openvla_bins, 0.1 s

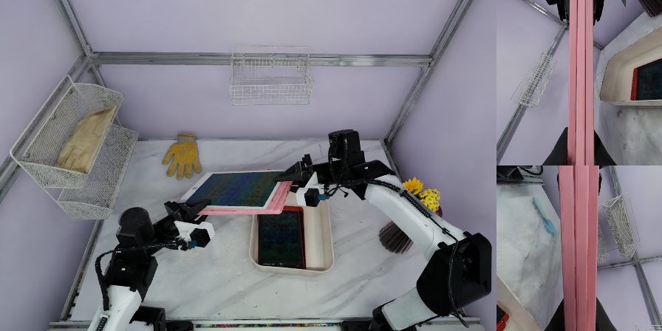R 82 43 732, -96 18 19, -24 -88 -40, 16. L -106 103 715, 76 -43 49, 25 88 40, 16. Camera 895, 1 -63 -77

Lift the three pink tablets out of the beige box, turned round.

128 128 128 128 128 128 0 129 129 129 127 129 128 0
